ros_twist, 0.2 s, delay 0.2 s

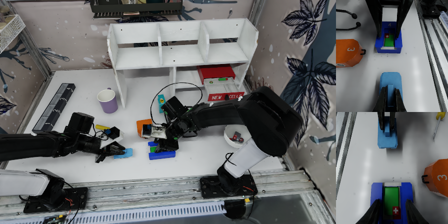R 167 -53 45, -1 61 -79, 100 4 2, 37. L 153 87 52, 4 -81 -59, -100 -7 2, 8. Camera -227 -69 712, 65 -5 -76, -8 -100 -1

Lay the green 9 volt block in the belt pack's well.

right_twist: {linear: {x: 0.003, y: -0.004, z: 0.061}, angular: {x: 0.03, y: 0.00, z: 0.00}}
right_gripper: {position: 0.038}
left_twist: {linear: {x: 0.000, y: 0.000, z: 0.000}, angular: {x: 0.00, y: 0.00, z: 0.00}}
left_gripper: {position: 0.000}
